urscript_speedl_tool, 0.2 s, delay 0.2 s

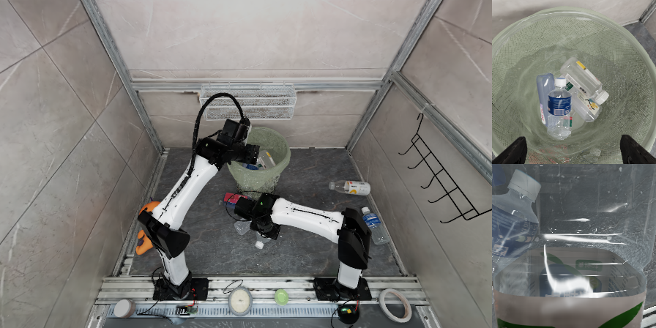R 80 788 308, 13 98 17, 91 -5 -42, 60. L 2 560 522, 36 68 63, 91 -13 -39, 77. Camera 902, 0 77 64, 100 0 0

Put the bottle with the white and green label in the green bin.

speedl(in_tool([0.002, 0.000, 0.001, 0.01, 0.00, -0.01]), a=5) # right
rq_move(157) # right
speedl(in_tool([0.000, 0.001, 0.000, -0.01, -0.03, 0.00]), a=5) # left
rq_move(41) # left
